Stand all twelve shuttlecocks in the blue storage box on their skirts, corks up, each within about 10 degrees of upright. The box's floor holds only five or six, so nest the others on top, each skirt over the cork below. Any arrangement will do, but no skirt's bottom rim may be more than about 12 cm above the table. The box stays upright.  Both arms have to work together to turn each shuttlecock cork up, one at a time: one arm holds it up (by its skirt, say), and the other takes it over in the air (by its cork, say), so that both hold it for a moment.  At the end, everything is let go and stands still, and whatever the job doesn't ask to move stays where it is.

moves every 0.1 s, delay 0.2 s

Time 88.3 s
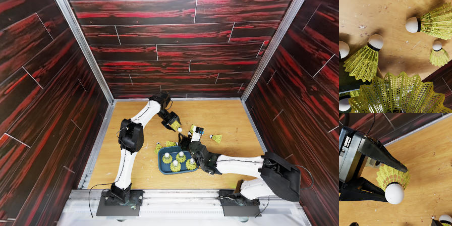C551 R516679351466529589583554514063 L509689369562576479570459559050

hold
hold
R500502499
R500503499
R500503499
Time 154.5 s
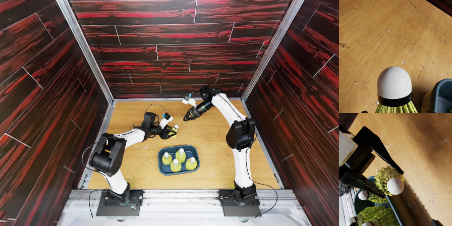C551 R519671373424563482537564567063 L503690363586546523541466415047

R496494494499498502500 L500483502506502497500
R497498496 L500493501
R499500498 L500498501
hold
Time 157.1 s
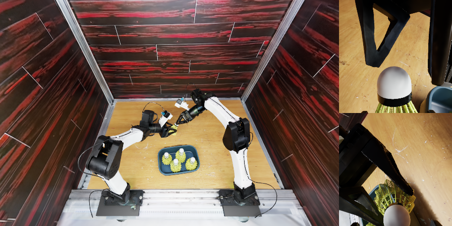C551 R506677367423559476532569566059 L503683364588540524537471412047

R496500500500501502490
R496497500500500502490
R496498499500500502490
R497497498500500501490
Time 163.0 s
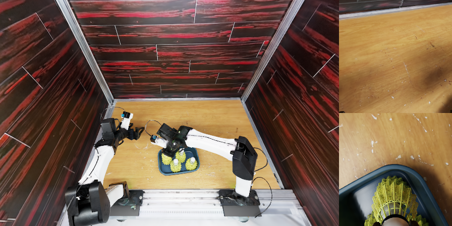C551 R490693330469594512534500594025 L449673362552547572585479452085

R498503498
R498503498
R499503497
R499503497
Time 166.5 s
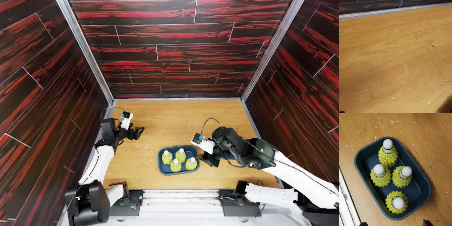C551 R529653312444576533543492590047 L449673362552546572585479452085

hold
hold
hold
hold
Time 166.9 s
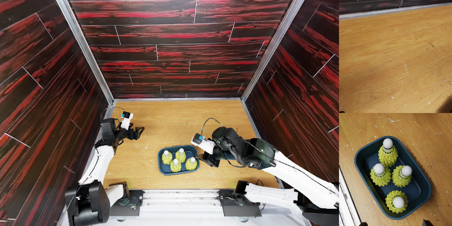C551 R529653312444576533543492590047 L449673362552546572585479452085

hold
hold
hold
hold
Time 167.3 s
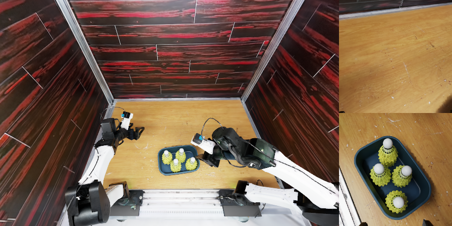C551 R529653312444576533543492590047 L449673362552546572585479452085

hold
hold
hold
hold
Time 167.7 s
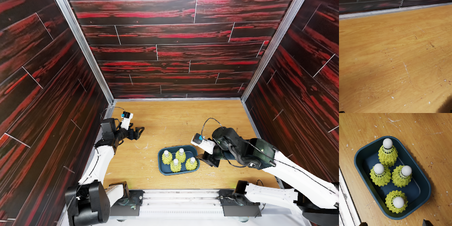C551 R529653312444576533543492590047 L449673362552546572585479452085

done
